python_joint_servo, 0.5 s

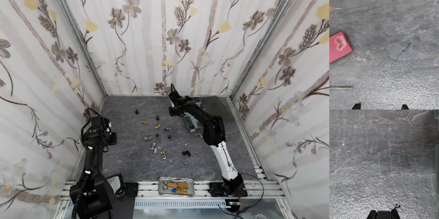R joints 31 140 129 -56 4 19, 490 -16 77, 35 14 -93, 21 -97 -6, 12. L joints 20 64 50 -55 5 8, 237 376 137, 37 5 -93, 17 -98 1, 40. Camera -130 69 884, 63 -1 -77, 0 -100 2
right.servo_j([0.540, 2.451, 2.257, -0.986, 0.069, 0.326])
right.gripper.move(0.012)
left.servo_j([0.356, 1.124, 0.880, -0.952, 0.093, 0.132])
left.gripper.move(0.040)

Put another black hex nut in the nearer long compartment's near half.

right.servo_j([0.359, 2.086, 1.799, -1.075, -0.101, 0.070])
right.gripper.move(0.000)
